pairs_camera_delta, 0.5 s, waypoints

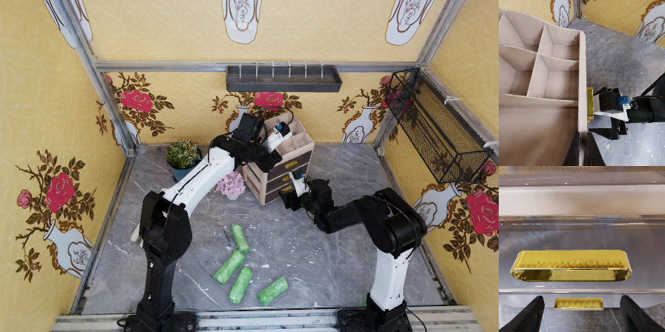R 151 88 1000, -48 -32 82, 85 -39 35, 73. L 93 -25 850, 67 11 74, 51 65 -56, 8. Camera 885, 1 -65 -76

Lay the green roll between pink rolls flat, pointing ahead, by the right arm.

R: position x=+9 y=+25 z=-13 rotation rx=-1.0 ry=+0.0 rz=-0.7 grip=+1 | L: position x=+0 y=-6 z=+2 rotation rx=+0.2 ry=-0.5 rz=-1.7 grip=+22
